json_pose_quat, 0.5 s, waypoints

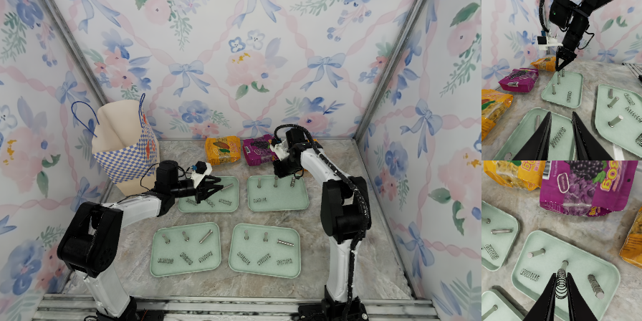R 487 -195 99, 36 31 -88, 42 -89 -15, 16. L 399 34 158, 28 -93 -25, -95 -30 1, 30. Camera -103 -56 878, 64 1 -76, -3 -100 -3
{"right": {"position": [0.487, -0.195, 0.099], "rotation": [0.122, -0.949, -0.196, -0.213], "gripper": 0.016}, "left": {"position": [0.399, 0.034, 0.158], "rotation": [0.368, 0.639, -0.465, 0.490], "gripper": 0.030}}

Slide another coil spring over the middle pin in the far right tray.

{"right": {"position": [0.484, -0.192, 0.091], "rotation": [0.090, -0.911, -0.330, -0.230], "gripper": 0.000}, "left": {"rotation": [0.368, 0.639, -0.464, 0.490], "gripper": 0.031}}
